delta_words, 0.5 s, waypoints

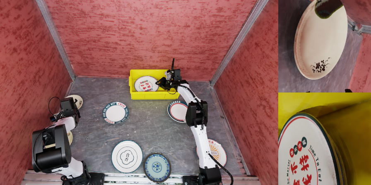R 179 825 761, -59 61 53, 73 68 3, 25. L -389 789 499, -38 62 69, -30 -78 54, 32. Camera 883, 3 78 63, 100 -4 0

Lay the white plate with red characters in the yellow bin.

R right 13 up 19 near 13 tipaway 2 cw 2 tipright 14 open 3 L right 0 close 1
